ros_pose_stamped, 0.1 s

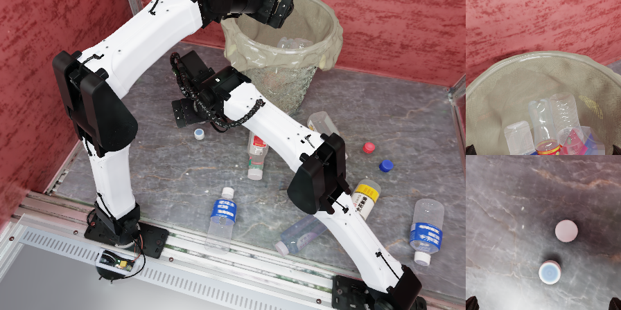R 331 214 113, 38 38 -84, 57 -81 -11, 90. L 497 70 358, 82 -38 -44, -44 -90 -4, 91. Camera -120 2 701, 51 13 -85, 25 -97 0
right_pose: {position: {x: 0.3307, y: 0.2140, z: 0.1134}, orientation: {x: -0.920, y: -0.277, z: -0.246, w: 0.131}}
right_gripper: {position: 0.0900}
left_pose: {position: {x: 0.4974, y: 0.0699, z: 0.3577}, orientation: {x: 0.823, y: -0.203, z: 0.521, w: 0.102}}
left_gripper: {position: 0.0905}

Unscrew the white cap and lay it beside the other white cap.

right_pose: {position: {x: 0.3315, y: 0.2155, z: 0.1239}, orientation: {x: -0.916, y: -0.280, z: -0.254, w: 0.138}}
right_gripper: {position: 0.0908}
left_pose: {position: {x: 0.4866, y: 0.0763, z: 0.3652}, orientation: {x: 0.821, y: -0.205, z: 0.524, w: 0.099}}
left_gripper: {position: 0.0908}
